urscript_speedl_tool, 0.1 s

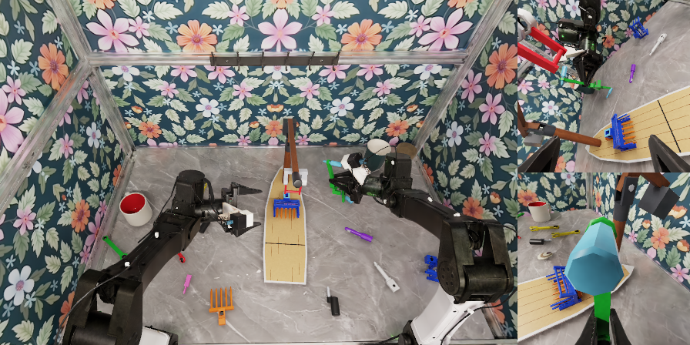R 230 724 558, -82 32 47, 47 -7 88, 11. L -7 672 423, 95 23 20, -4 74 -67, 84. Camera 900, 0 78 63, 100 0 0

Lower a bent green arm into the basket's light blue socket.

speedl(in_tool([0.082, -0.068, 0.068, 0.39, 0.44, -0.45]), a=5) # right
rq_move(255) # right
speedl(in_tool([0.000, 0.000, 0.000, 0.00, 0.00, 0.00]), a=5) # left
rq_move(28) # left
